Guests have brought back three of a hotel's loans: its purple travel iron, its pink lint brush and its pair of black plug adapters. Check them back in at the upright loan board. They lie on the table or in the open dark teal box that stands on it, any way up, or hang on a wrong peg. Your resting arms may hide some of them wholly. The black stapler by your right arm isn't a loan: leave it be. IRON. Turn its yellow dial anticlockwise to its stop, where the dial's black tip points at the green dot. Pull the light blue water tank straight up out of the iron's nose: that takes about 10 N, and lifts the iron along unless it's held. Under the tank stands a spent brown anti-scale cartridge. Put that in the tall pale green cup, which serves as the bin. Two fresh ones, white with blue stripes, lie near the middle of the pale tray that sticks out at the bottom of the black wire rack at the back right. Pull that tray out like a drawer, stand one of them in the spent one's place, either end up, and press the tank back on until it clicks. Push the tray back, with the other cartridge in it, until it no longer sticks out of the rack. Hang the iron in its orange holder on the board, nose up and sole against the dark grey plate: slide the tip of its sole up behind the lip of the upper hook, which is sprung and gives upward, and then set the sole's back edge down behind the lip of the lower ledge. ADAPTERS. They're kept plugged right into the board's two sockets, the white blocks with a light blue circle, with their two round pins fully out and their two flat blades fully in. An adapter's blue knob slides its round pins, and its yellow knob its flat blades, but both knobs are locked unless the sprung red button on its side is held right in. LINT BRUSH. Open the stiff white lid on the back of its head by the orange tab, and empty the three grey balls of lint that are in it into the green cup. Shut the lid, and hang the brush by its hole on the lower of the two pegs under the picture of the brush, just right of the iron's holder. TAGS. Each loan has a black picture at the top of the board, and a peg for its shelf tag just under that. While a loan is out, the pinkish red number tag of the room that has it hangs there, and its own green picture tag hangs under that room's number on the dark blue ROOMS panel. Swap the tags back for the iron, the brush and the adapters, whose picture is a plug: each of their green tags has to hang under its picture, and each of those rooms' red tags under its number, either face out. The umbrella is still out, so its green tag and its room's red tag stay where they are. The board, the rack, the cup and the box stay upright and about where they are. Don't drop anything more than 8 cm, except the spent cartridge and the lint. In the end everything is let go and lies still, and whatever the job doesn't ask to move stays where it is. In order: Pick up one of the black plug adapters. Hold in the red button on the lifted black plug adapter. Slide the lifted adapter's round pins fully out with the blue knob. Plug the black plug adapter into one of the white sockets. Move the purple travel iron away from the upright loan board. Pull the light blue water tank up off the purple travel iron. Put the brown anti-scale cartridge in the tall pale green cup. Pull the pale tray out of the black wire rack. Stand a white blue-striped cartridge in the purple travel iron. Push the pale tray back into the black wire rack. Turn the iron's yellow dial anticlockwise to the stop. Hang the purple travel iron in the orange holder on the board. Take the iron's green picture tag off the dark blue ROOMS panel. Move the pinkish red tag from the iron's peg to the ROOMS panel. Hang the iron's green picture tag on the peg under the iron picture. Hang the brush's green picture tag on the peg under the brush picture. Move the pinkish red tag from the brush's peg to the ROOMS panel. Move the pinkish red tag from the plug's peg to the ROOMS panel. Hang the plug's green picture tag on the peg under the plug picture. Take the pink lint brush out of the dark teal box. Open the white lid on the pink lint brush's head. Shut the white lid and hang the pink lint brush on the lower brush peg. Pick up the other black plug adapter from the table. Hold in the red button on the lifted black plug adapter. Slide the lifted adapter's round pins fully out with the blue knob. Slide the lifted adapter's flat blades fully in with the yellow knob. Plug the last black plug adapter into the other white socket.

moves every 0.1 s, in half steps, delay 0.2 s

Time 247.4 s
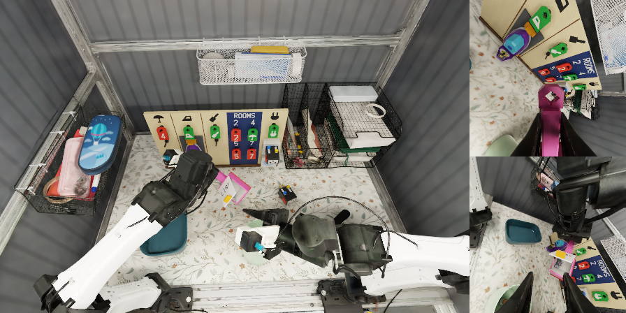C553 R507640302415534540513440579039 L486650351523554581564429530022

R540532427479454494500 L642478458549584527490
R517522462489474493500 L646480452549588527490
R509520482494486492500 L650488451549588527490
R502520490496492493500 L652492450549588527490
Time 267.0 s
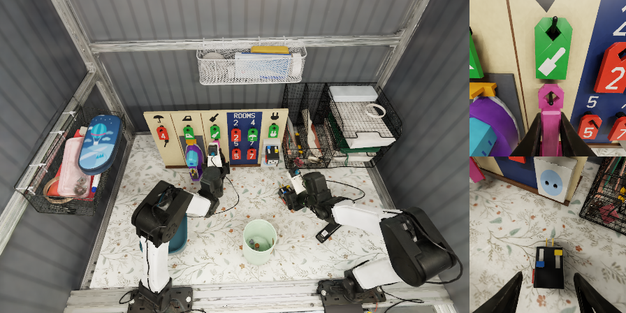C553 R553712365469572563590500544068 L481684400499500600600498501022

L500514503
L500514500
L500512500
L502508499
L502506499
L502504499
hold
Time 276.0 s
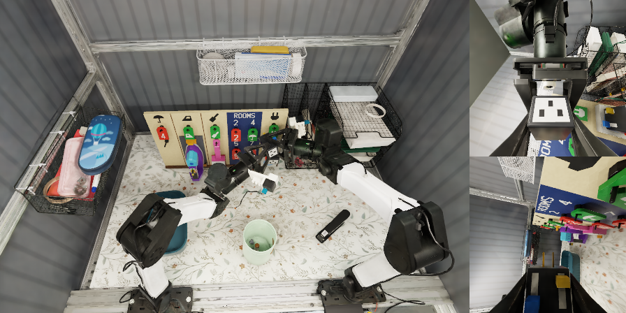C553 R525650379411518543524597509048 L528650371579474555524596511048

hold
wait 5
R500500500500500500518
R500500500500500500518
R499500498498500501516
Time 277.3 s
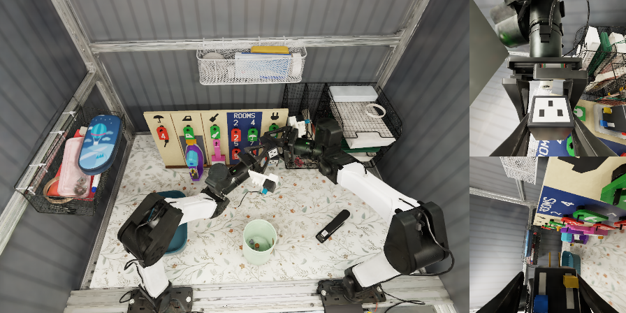C553 R525649379411517543523597510064 L529651371579474555524597511048

R578500447494494500500 L499496498
R574500448497494497500 L500502497496502501490
R557504456500494497500 L503506497493504501490
R533532446505488490488 L505514472477520498490
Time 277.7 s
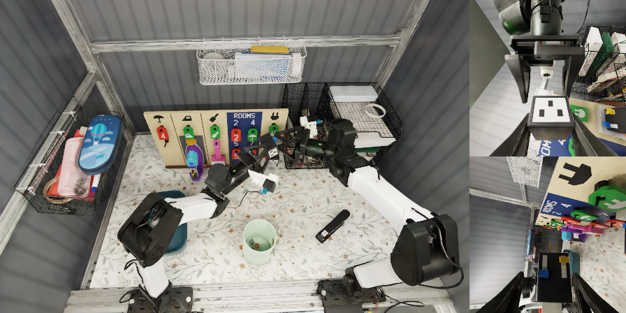C553 R537644375412515545522597512064 L529651371579474555524596511048

R520558433508486485488 L508522448463534497490
R517574399520478478480 L507528410441556495490
R517572372531474471486 L504524381427570491490
R512568363537468466479 L499516367422578488490
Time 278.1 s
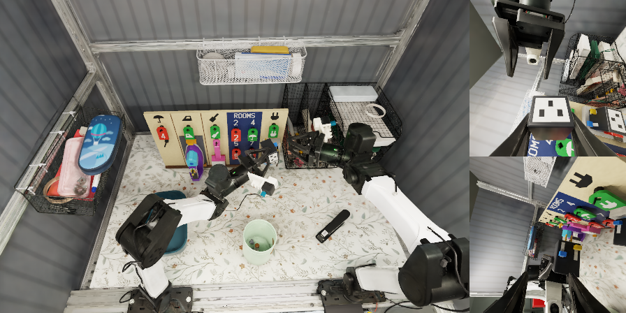C553 R542644365411514543526594523047 L529657366585483550523597493048

R505568367537464463486 L497518364420580489490
R494574379531462463480 L496526369420580492490
R487586385524462464487 L493528372421578494490
R483580406512466471480 L494528397436562496490
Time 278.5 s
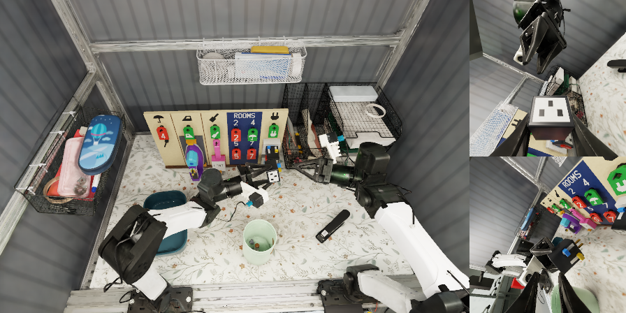C553 R544647346408518535535579551020 L529660348597491522519585451048

R479566423504470480486 L494518421454546495490
R488554452495480488500 L497502453475528495490
R493548470489488491500 L498498473486516496490
R497542481485492495500 L500498484493510498490
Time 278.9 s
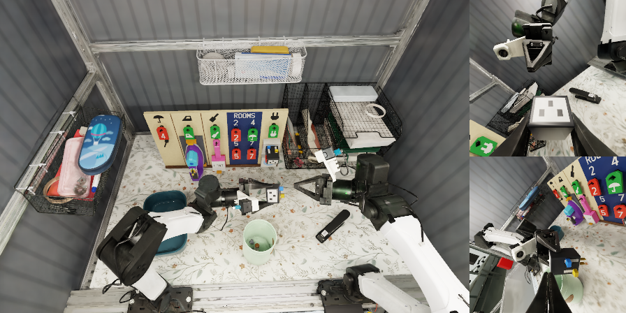C553 R542651335407525527536567565000 L528665336600493500505567426048

R497540484485494497500 L499502490497506500490
R497536487485494497500 L501502492
R497536487485494497500 L501502492
R497530490487496498500 L500502494
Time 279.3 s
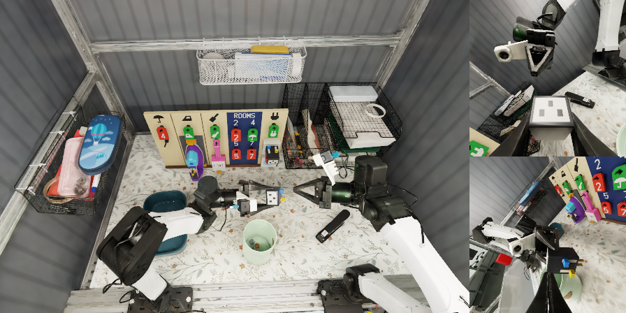C553 R542653334407526525536567565000 L528664335600492498504565424048

R496522493489496499500
R499512496494498500500
hold
hold
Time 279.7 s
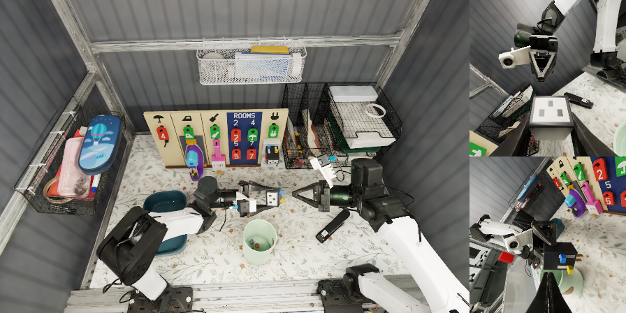C553 R541656333407529522536570562000 L528664334600492497503565424048

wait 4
R489502509
R479504518500502503500
R465512524
R458516531497504503500
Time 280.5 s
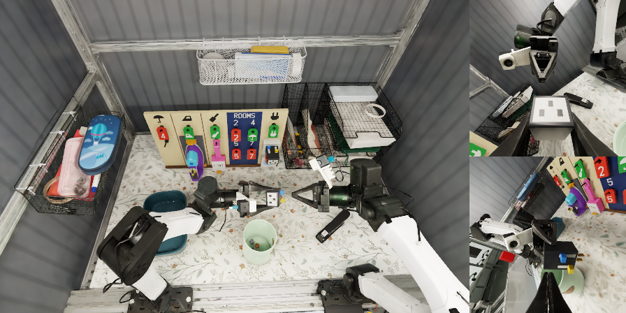C553 R540657332406528520534570562000 L528665334600492497503565424048

R460514527
R465508524501506502500
R479500518503506500500
R490496516506504500500
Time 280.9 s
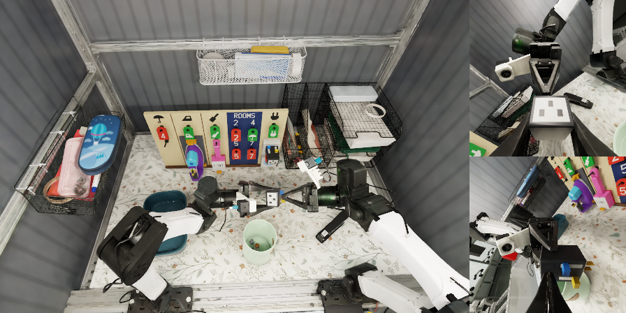C553 R533661333405529516532573560000 L528665334600492497503565424048

R497498518506504500500
R501502520506504500500
R503514529501504502500
R506526535498504501500
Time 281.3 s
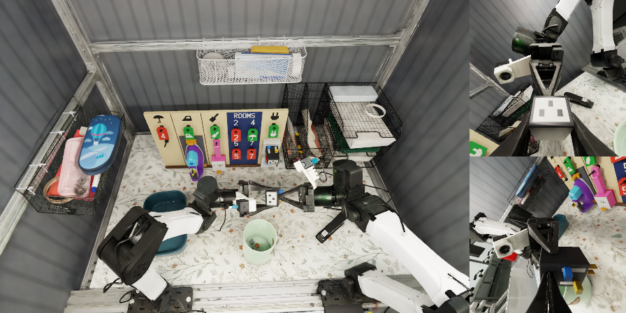C553 R532662334406528516532573561000 L528665335600492498503565424048

R508536538 L503498495
R508540538497504500500 L502496493
R510538536 L501492492
R511540538500506497500 L502488490505504496490
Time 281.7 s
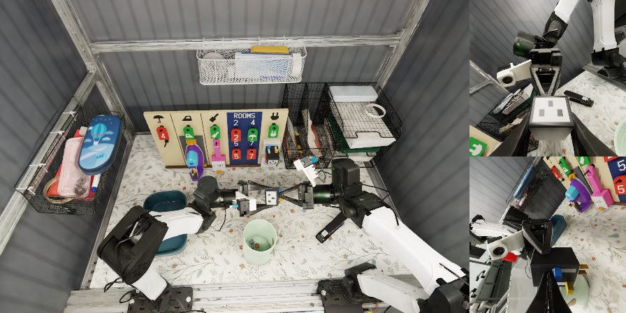C553 R533665337405527515531575559000 L528666336600494500504563423048

R513542536498508494500 L502484487506506495490
R513544536494512492500 L501482486508508494490
R510538531494512492500 L501480486508508494490
R509534526495512491500 L501480486509508495490
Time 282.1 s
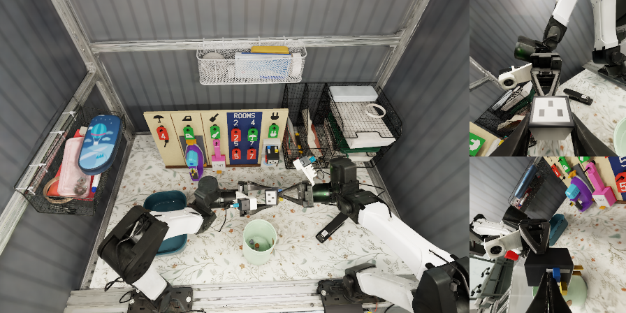C553 R534668339404525512528576558000 L528667336600495501504562421048

R507530523497512490500 L501480486509508495490
R507530523497514490500 L501482486509506495490
R508532522495514491500 L501482486509506495490
R509534523494514490500 L501484489509506495490
